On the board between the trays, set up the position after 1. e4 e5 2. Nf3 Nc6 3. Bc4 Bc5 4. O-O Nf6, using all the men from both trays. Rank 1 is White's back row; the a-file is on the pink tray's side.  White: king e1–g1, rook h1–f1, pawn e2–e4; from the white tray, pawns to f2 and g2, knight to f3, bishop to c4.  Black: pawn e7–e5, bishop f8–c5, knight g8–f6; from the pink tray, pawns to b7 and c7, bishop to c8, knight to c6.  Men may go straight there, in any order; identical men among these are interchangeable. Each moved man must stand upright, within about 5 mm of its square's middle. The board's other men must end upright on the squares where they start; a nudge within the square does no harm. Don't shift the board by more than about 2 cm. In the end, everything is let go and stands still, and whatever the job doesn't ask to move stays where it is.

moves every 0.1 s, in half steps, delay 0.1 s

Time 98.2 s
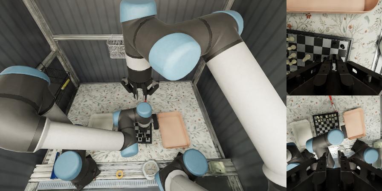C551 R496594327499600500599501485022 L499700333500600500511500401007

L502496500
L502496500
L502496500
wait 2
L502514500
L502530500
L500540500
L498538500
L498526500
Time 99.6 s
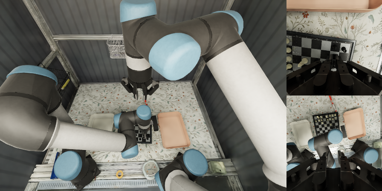C551 R496594327499600500599501485022 L500706334501600500511500401007

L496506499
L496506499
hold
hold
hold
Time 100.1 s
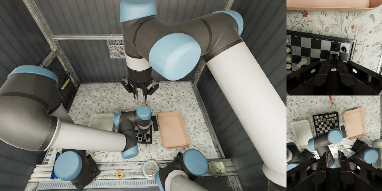C551 R496594327499600500599501485022 L500707333500600500511500401007

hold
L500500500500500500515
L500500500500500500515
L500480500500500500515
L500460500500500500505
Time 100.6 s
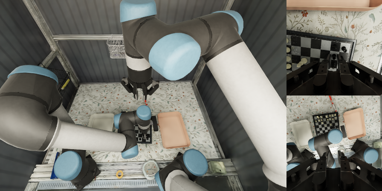C551 R496594327499600500599501485022 L500707333500600500511500401017

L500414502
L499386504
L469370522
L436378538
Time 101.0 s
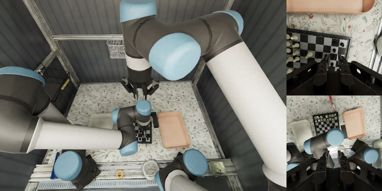C551 R496594327499600500599501485022 L499696334499600500511500401022

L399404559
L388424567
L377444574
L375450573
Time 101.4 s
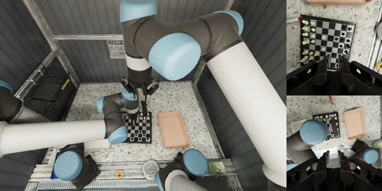C551 R496594327499600500599501485022 L481677344500600499511500401022

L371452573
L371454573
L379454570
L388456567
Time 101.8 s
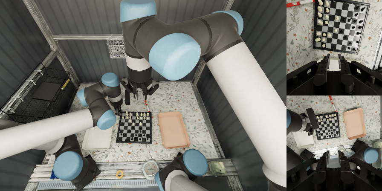C551 R496594327499600500599501485022 L457670357500600499511499401022

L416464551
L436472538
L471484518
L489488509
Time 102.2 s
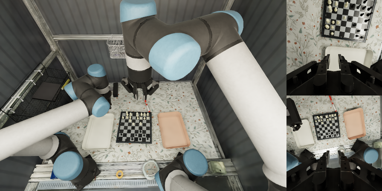C551 R496594327499600500599501485022 L442665365500600499511499401022

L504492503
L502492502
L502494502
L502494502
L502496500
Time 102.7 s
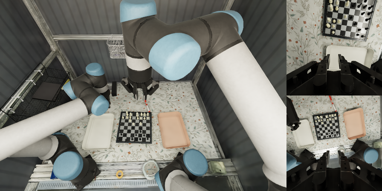C551 R496594327499600500599501485022 L442665366500600499511499401022

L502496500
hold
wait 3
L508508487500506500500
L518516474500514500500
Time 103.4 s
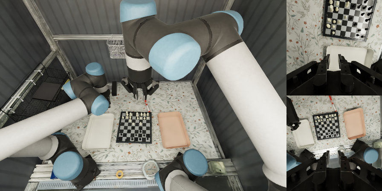C551 R496594327499600500599501485022 L442664366500600500511500401022

L536532444500528500500
L547542426500536500500
L557554407500544500500
L562558404500548500500
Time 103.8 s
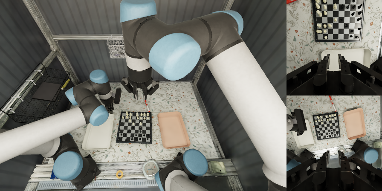C551 R496594327499600500599501485022 L449669356501600500494500400022

L564564400500550500500
L562564400500550500500
L560572403502550500500
L557578407502550502500
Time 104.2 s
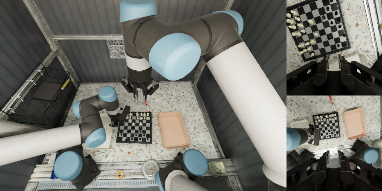C551 R496594327499600500599501485022 L460680338501600500464500407022

L547590424500548502500
L537594440500544502500
L517584468500526500500
L504566484500510500500
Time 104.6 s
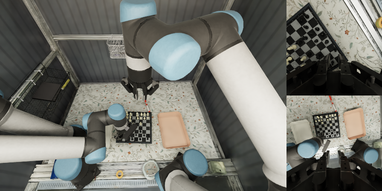C551 R496594327499600500599501485022 L469695325501600500440500420022

L496536499
L496518499
L496506499
L496504499
